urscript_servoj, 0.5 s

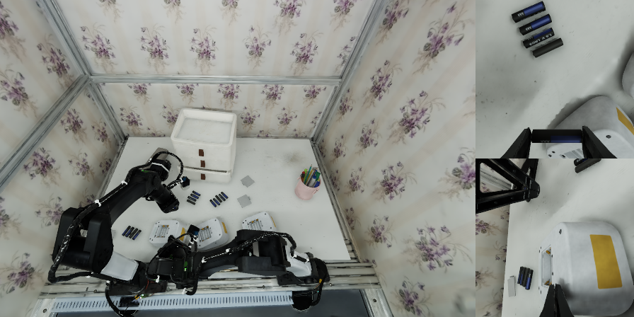R joints 88 128 80 -4 50 104, 138 197 65, 79 39 -47, -15 -63 -77, 0. L joints -14 88 59 -53 10 38, 269 204 90, 10 -20 -97, -80 -60 4, 44. Camera -145 -16 882, 64 -7 -77, -6 -100 3
servoj([1.5272, 2.2314, 1.3952, -0.0705, 0.8745, 1.8188]) # right
rq_move(255) # right
servoj([-0.2506, 1.5304, 1.0232, -0.9200, 0.1772, 0.6711]) # left
rq_move(137) # left

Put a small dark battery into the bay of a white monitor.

servoj([0.1441, 1.4011, 0.8346, -1.1004, 0.3359, 1.9043]) # left
rq_move(167) # left
